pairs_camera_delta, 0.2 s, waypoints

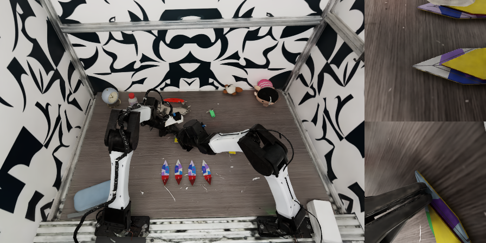R -22 77 1008, -56 -4 83, 46 81 36, 34. L -26 49 1046, 78 37 50, 0 80 -60, 2. Camera 882, -1 -60 -80

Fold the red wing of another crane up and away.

R: position x=+5 y=+22 z=+23 rotation rx=+0.4 ry=-0.2 rz=-0.2 grip=+1 | L: position x=-3 y=+4 z=+2 rotation rx=-1.1 ry=-1.4 rz=+0.6 grip=-1
